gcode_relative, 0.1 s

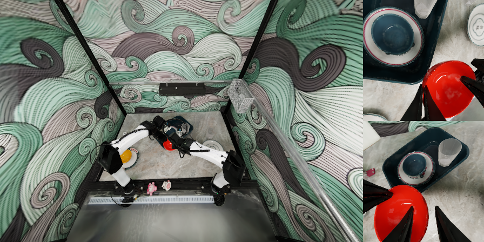R 277 -35 167, 63 19 -75, 8 -98 -17, 41. L 303 58 157, 15 -33 -93, -57 -80 19, 5. Camera -135 -70 894, 65 0 -76, -1 -100 -1

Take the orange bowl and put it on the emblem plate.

T1 G91 G1 X0.0 Y0.0 Z0.0 A0.1 B-0.1 C0.0 S41.6
T2 G91 G1 X0.0 Y0.0 Z0.0 A0.0 B0.0 C0.0 S0.0
